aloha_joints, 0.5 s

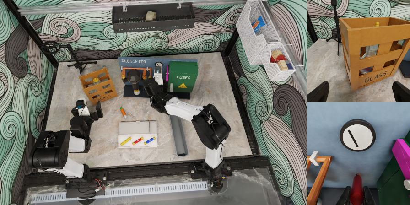R joints 38 108 69 7 42 22, 459 -82 166, 91 -13 -39, -14 -99 0, 16. L joints -3 93 12 72 -1 -1, 367 289 111, 98 -3 -18, -3 -100 3, 95. Camera -103 -26 992, 46 -2 -89, -7 -100 -1
[-0.048, 1.632, 0.201, 1.251, -0.018, -0.025, 1.00, 0.670, 1.881, 1.207, 0.125, 0.727, 0.387, 0.17]

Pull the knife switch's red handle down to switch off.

[-0.048, 1.632, 0.201, 1.251, -0.018, -0.025, 1.00, 0.726, 1.885, 1.003, 0.514, 0.819, 0.272, 0.01]
